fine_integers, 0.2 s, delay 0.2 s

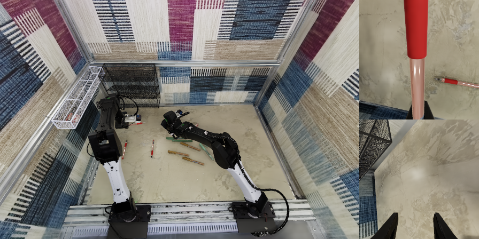R 493 139 100, 69 40 -61, -23 -67 -71, 42. L 455 383 125, 14 -7 -99, -98 -14 -13, 7. Camera -119 58 888, 63 -1 -78, -3 -100 -1
49294,13931,10042,-22605,6502,-8033,4192,45532,38290,12531,-23284,20387,-2326,692

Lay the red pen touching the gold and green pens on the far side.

45715,3118,5996,-27502,9560,-5593,4223,44654,37962,3712,-22251,22258,-376,0
